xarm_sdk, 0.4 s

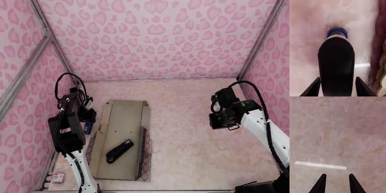R 307 -247 165, 33 2 -94, 9 -100 1, 35. L 438 420 35, 11 -2 -99, -12 -99 1, 56. Camera -100 65 897, 63 2 -78, -3 -100 -5
right.set_servo_cartesian([307.0, -247.1, 165.0, 179.3, -19.1, 5.6])
right.set_gripper_position(334)
left.set_servo_cartesian([437.8, 420.4, 35.3, 179.4, -6.7, -6.8])
left.set_gripper_position(535)

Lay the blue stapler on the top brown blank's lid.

right.set_servo_cartesian([306.9, -247.2, 164.7, 179.3, -19.1, 5.5])
right.set_gripper_position(346)
left.set_servo_cartesian([437.1, 421.0, 34.9, 179.4, -6.7, -6.8])
left.set_gripper_position(471)
